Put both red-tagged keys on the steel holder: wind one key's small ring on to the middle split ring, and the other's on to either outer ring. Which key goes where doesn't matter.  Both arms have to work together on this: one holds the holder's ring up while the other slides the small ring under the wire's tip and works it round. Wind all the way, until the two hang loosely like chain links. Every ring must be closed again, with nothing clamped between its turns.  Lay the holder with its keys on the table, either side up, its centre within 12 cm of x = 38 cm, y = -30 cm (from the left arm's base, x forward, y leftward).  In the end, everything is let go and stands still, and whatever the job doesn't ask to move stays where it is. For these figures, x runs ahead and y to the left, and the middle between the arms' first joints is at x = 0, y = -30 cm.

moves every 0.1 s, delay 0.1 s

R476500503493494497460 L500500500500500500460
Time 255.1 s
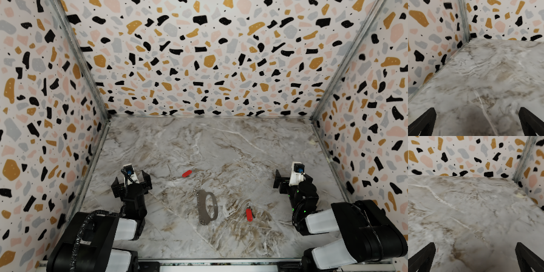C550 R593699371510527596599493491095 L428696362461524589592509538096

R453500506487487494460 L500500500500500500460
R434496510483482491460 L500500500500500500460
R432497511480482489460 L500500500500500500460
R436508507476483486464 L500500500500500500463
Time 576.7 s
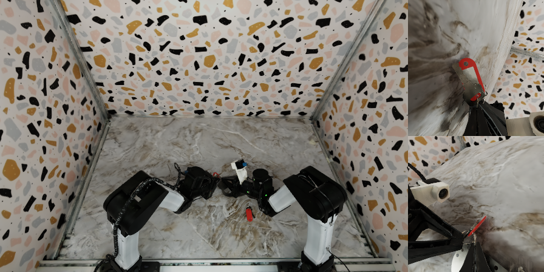C550 R523712368421534551561539569002 L520710365567548557523414545002

R508508506500504498499 L498502499
R509508507500504497499 L497502499
R509508507500505497499 L498502500
R509508508500505497499 L498502500
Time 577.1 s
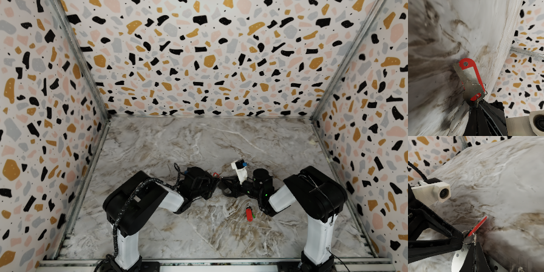C550 R523712367420534550560540569002 L520710365567548556523414545002

R509508508500505497499 L498502500
R509508508500505497499 L498502500
R509508508500505497499 L498502500
R509508508500505497499 L498502500
R508508507500505497499 L498502500
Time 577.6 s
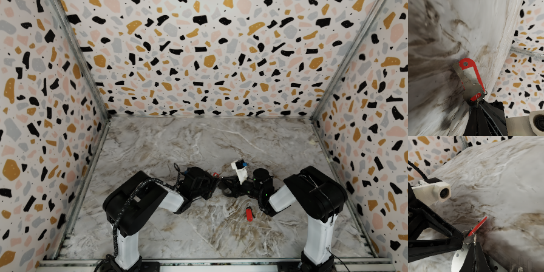C550 R523712367420534550560539570002 L520709365567548556523414545002

R507508507499505498499 L498502500
R507508506499505498499 L499502500
R506506505499504498499 L499502499
R504501504500503499499 L499504499
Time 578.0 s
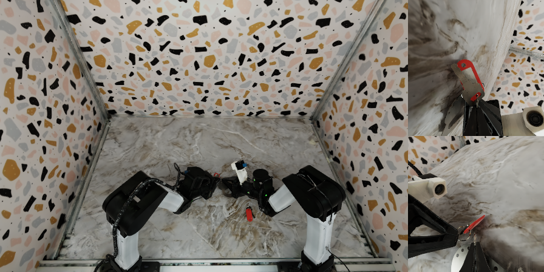C550 R524714368422536551562539568002 L520709365568547557523413544002

R502499503 L498505499
L498504499
L498504499
L499504499
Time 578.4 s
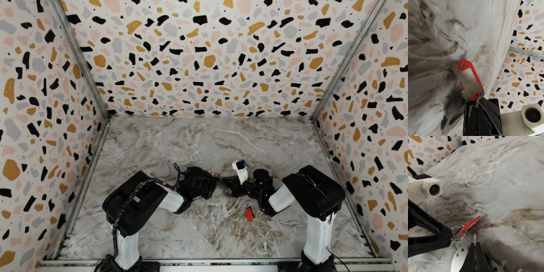C550 R524715369423536553564538567002 L520709365568547557523413544002

L499504499
L499504499
L499504499
R499498500 L499503499
R499498500 L499502499
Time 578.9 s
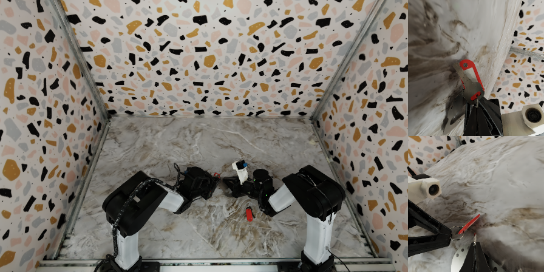C550 R525715369423537552564538567002 L520709365567548557523414545002

R499498500
R499498500
R499498500
R499498500
R500498500
R499498500
R499498500
R500498500
R500498501
R500498500
R500500499500500499499
R500502498498499498499
R501504497497498497499
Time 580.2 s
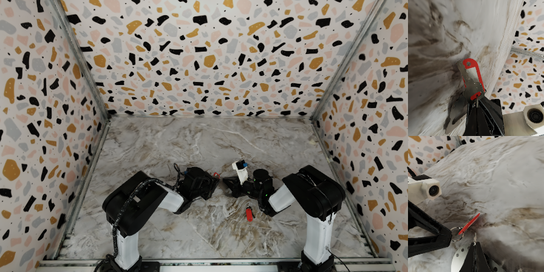C550 R525715369423537552564538567002 L520710365567548556524414545002

R501505497496497495499
R501506496495496493499
R501507495493496492499
R502507494492495490499
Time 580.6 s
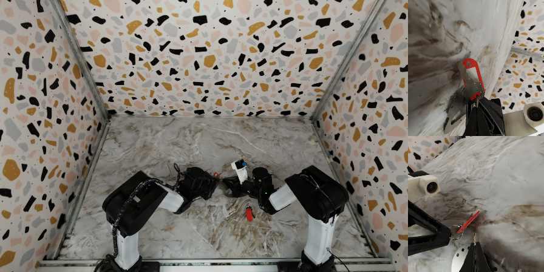C550 R525715368424542549564538567002 L520710365567548556524414545002

R503509493490494489499
R504509493490493488499
R504509492489493487499
R504509490489493487499
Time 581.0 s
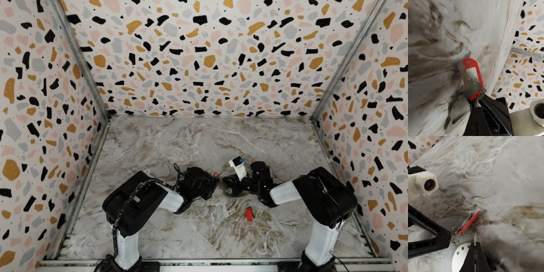C550 R525715369426552543565537567002 L520710365567548556524414545002

R504509489488493487499
R504509489488492487499
R504508489488492487499
R505508489488493487499
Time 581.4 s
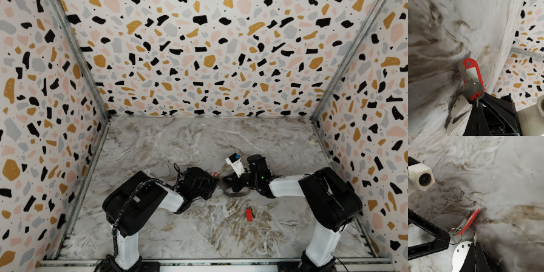C550 R525715369430563535565535568002 L520710365567548556524414545002

R505507488488493487499
R506507488488493486499
R506508488488493486499
R507510488488494485499
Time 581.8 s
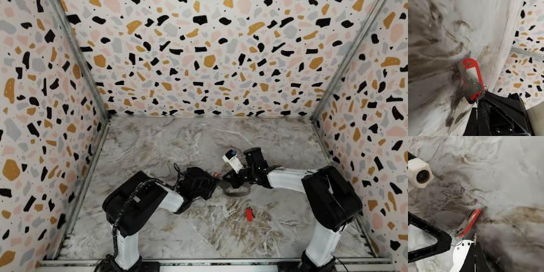C550 R524712370435571526564533569002 L520710365567548556524414545002

R508514487487494484499
R508518485486494484499
R508522484485494483499
R508522483484494483499
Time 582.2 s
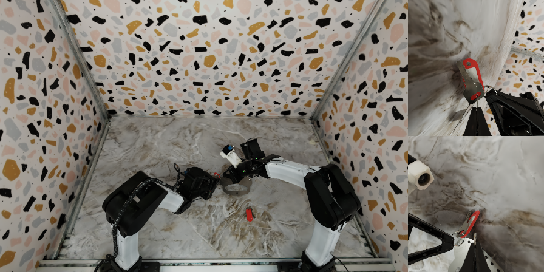C550 R525710371441578520564531570002 L520710365567548556524414545002

R508521483484495483499
R508520483485495483499
R509520481485495483499
R509520481484495482499
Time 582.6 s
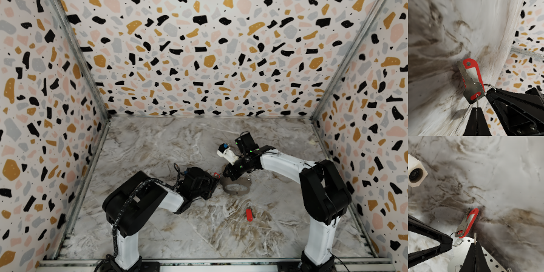C550 R525710372450586512565529570002 L520710365567548556524414545002

R509520481484495482499
R510520481484495482499
R511519480484495482499
R511519479483496482499
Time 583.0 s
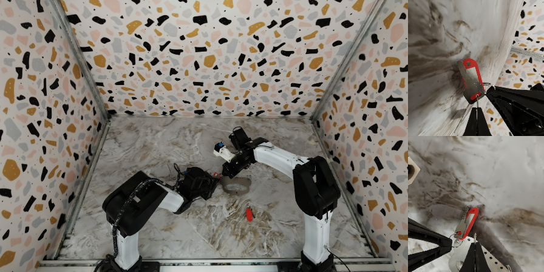C550 R524710372461592503566526570002 L520710365567548556524414545002

R511518479483496482499
R512518478483496482499
R513517477483496481499
R513517477482496481499
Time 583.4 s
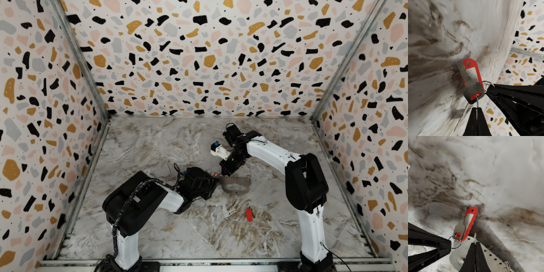C550 R524711373469595496568524569002 L520710365567548556524414545002

R513516478482495481499
R513517478482496482499
R513516477483496482499
R513515476484496483499
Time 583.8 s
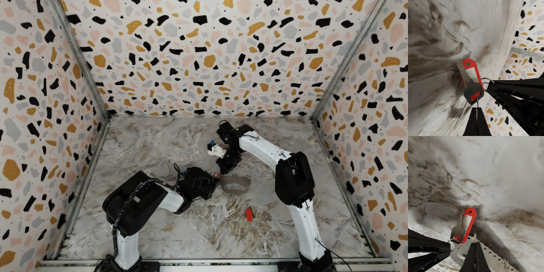C550 R523711374479597489569522569002 L520710365567548556524414545002

R512515477485496484499
R512515478486497486499
R512515480487497487499
R511515481488498489499
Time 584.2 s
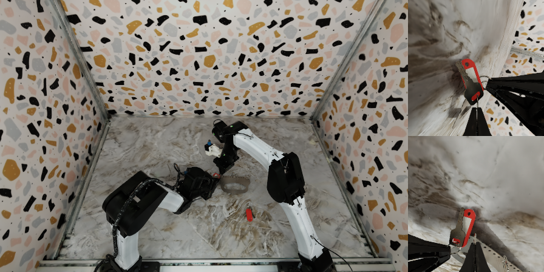C550 R522711374486598485569520570002 L520710365567548556524414545002

R510514482489498491499
R510514481490498492499
R510514481490498492499
R510514481490498492499
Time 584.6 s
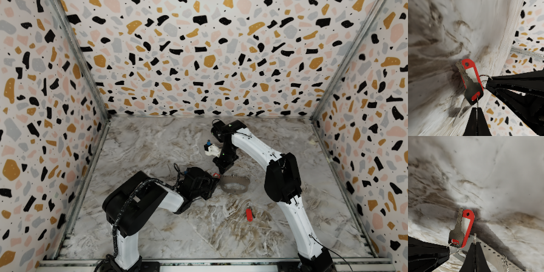C550 R522711374487598484569520569002 L520710365567548556524414545002

R510514481490498492499
R510515481490498492499
R510515481491498492499
R509513483492498493499
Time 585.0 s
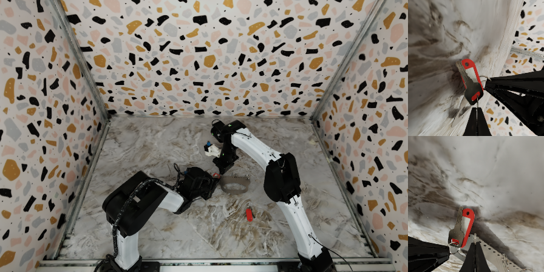C550 R523713373490598481569521569002 L520710365567548556524414545002

R507507487494498495499
R506503491495499497499
R505502494497500498499
R503501498
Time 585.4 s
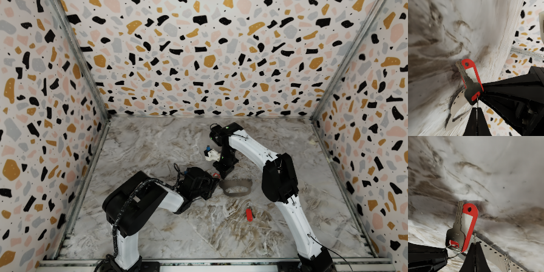C550 R525715369494597476569521569002 L520710365567548556524414545002

R501499500
hold
R500500500
R500501501
R500501500500500501514
R500501500500500501506
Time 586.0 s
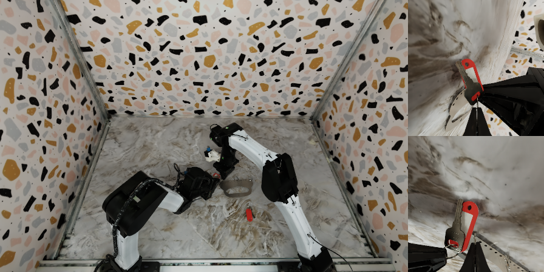C550 R525715369495597476569521569004 L520710365567548556524414545002

hold
R499499502
R499498503
R498498503
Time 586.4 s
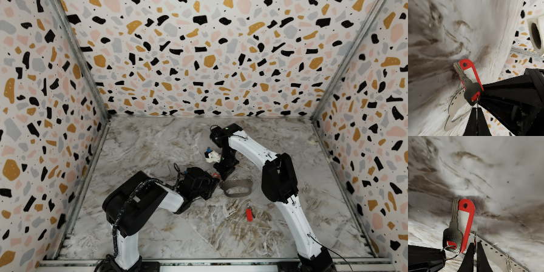C550 R525716368495597475569522569005 L519710365567548556524414545002

R498498503
R498498502
R498498501
R498497500
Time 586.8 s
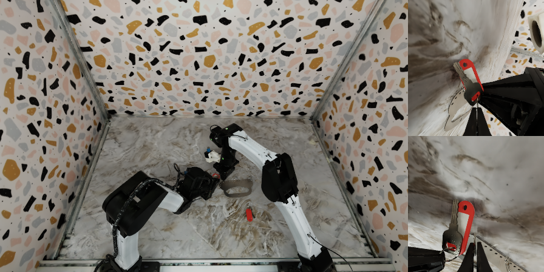C550 R525716369495597475569521569005 L519710365567548556524414545002

R499497500
R499497500
R499497500
R499497500
R500497500
R500497501
R500497501
R500497500
R500497500
R500497500
R500497500
R500498500
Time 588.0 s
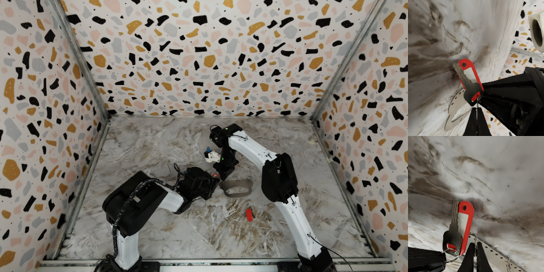C550 R525716369494597475569522569005 L519710365567548556524414545002

hold
hold
hold
hold
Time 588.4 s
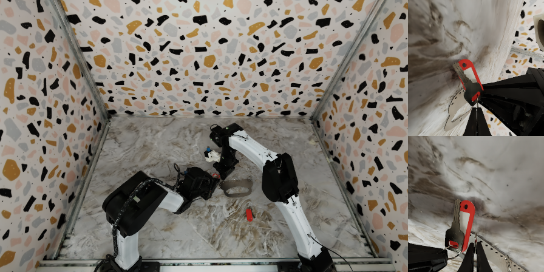C550 R525715369494597476569522569005 L519710365567548556524414545002

hold
R500501500500500499508
R499501501500500500508
R499501502501500500505
R498501504503501501500
R497501505504501503500
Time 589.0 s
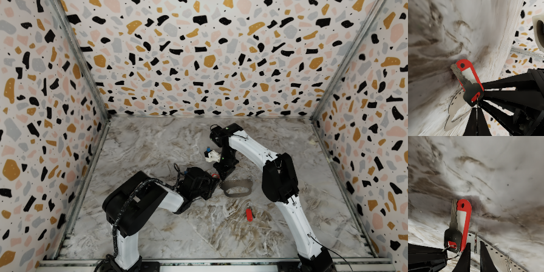C550 R525715369494597476569522569012 L519710365567548556524414545002

R496501507506502504500
R495499509509502506500
R493499510510502507500
R492498511512503508500
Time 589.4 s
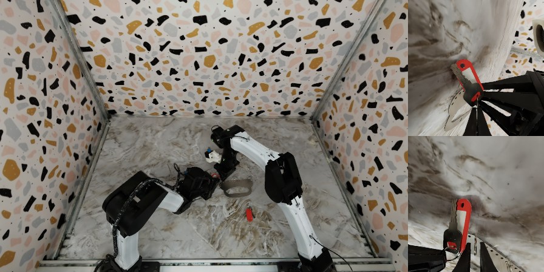C550 R525716368491598480568521570012 L519710365567548556524414545002

R491498513514504510500
R492498512514504510500
R491498513515505511500
R491497514516505512500
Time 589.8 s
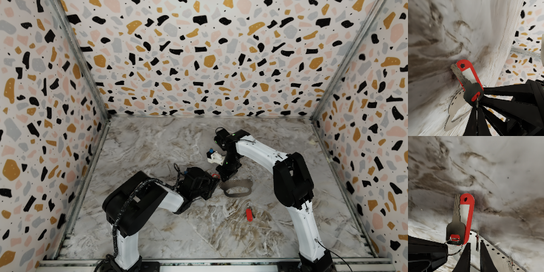C550 R525715368484598490568519571012 L519710365567548556524414545002

R491498514516505512500
R491497515516505512500
R490496517516505513500
R490496517516505513500
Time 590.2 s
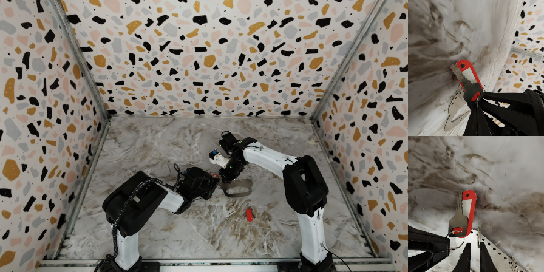C550 R526715367476597501568516572012 L519710365567548556524414545002

R490495517516504513500
R490494517517504513500
R490493517517504514500
R490492517517504514500
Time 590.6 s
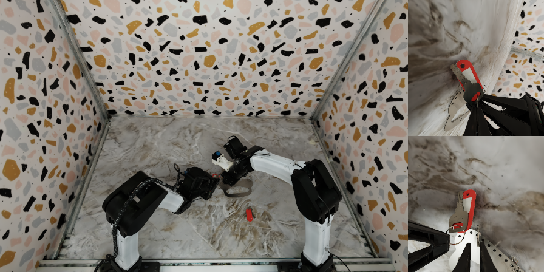C550 R526716366468594513568514572012 L519710365567548556524414545002

R489491518517504514500
R488490518517504515500
R488490518517504516500
R488489518517504516500
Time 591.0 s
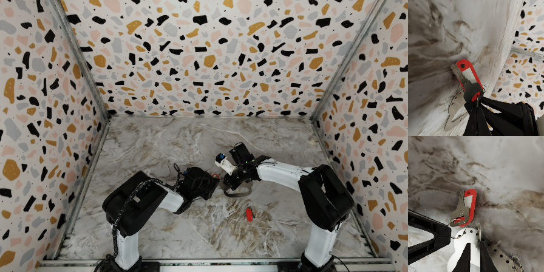C550 R527716365459588523568512572012 L519710365567548556524414545002

R489488519517505516500
R488486519517505517500
R489485519517504517500
R489484519517504517500
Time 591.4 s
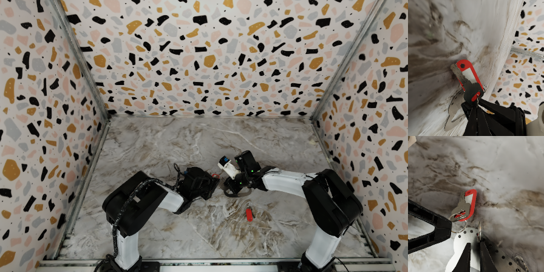C550 R527717365452581533568512572012 L519710365567548556524414545002

R489483519518504517500
R489482519518504518500
R489480518519504518500
R489480518519504518500
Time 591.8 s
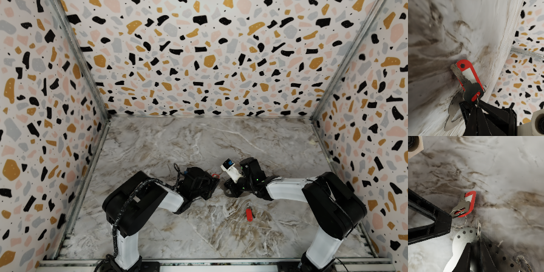C550 R527718365444572542569511572012 L519710365567548556524414545002

R490480517518504517500
R491482516517503517500
R492484515516503516500
R493489513514503514500
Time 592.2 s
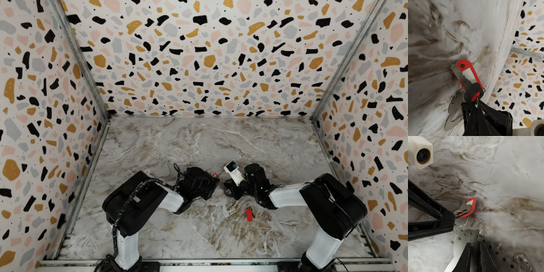C550 R527716366438559551569510572012 L519710365567548557524414545002

R494494511511503512500
R495496510509503510500
R495496509508502509500
R496497509506502508500
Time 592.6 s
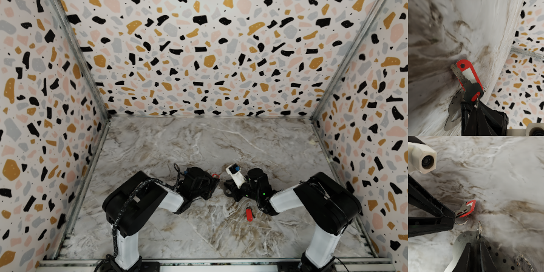C550 R527717365435553555569510572012 L519710365567548557524414545002

R496499508505502506500
R497498508504502505500
R497498508503502505500
R497498508503502505500
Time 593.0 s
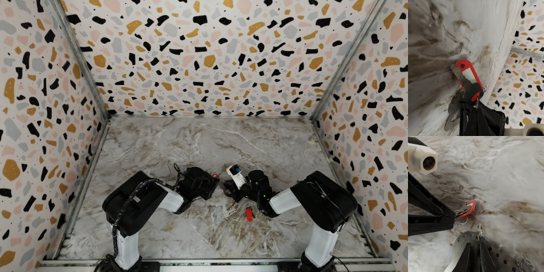C550 R526717366434551556569510572012 L519710365567548557524414545002

R497498507503502504500
R497499507503502504500
R497499507502502504500
R498498506502502503500
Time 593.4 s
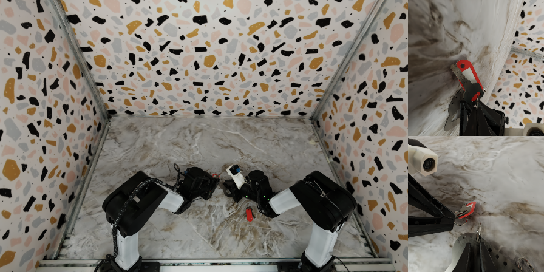C550 R526717366434550556569511572012 L519710365567548557524414545002

R498497505502502503500
R499497504
R499497504
R500497503
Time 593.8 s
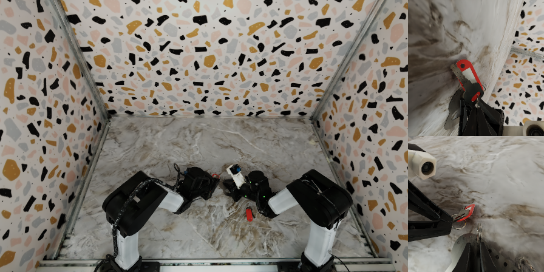C550 R526717367433548557569512571012 L519710365567548557524414545002

R500498502
R500498502
hold
hold
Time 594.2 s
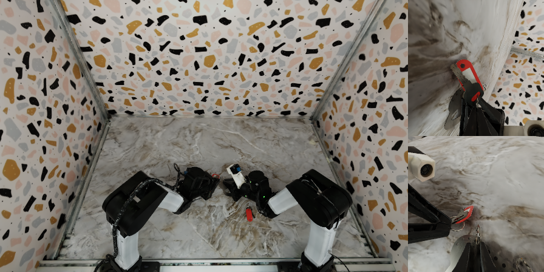C550 R526717367434547558570511570012 L519710365567548557524414545002

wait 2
R500500500
R499500501499501500500
R499501502
R499501503497502500500
R499502504497502501500
R499502504496502500500
R500504503496502500500
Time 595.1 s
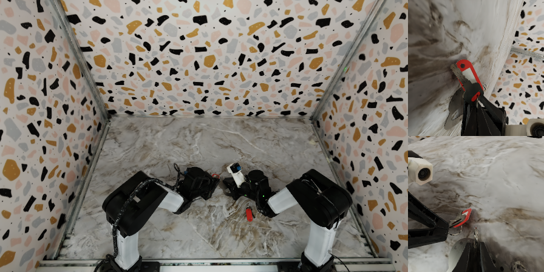C550 R526716369434546559571512569012 L519710365567548557524414545002

R500505502497501500500
R500505501497501499500
R500505500
R500503500
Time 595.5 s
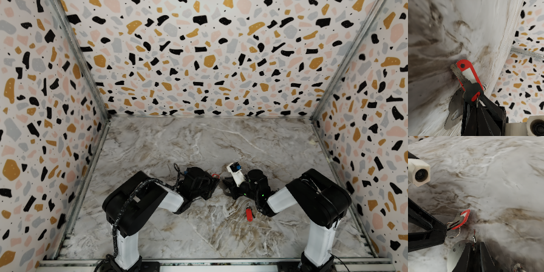C550 R525717369435547559572513569012 L519710365567548557524414545002

R500503500
R500503500
R500502500
hold
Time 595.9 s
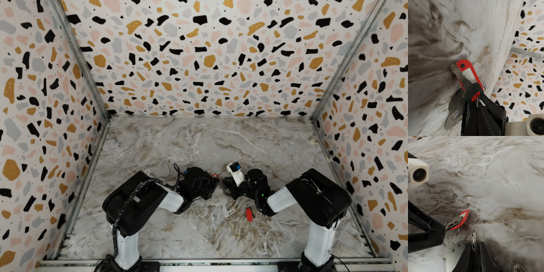C550 R526717369435548559572514568012 L519710365567548557524414545002

hold
hold
hold
R500500499500500500496
R499500498
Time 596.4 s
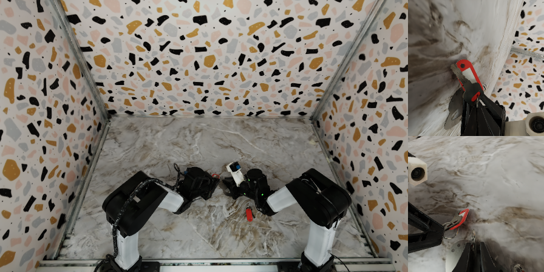C550 R526717369435549559572514568010 L519710365567548557524414545002

R499500498500500500495
R499500498500500500495
R499500498
R499499498
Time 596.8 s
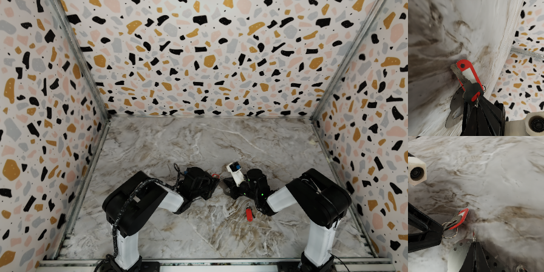C550 R526717369435549559572514568002 L519710365567548557524414545002

R498499498
R498500498
R499500498500499501505
R499500498
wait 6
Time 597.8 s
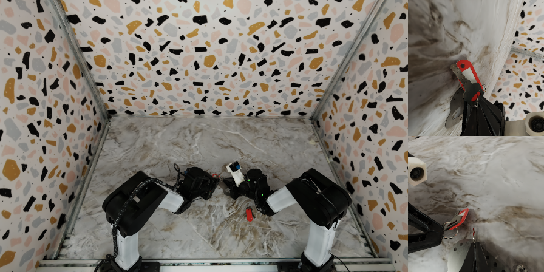C550 R525717369435549559572515568002 L519710365567548557524414545002

hold
hold
hold
hold
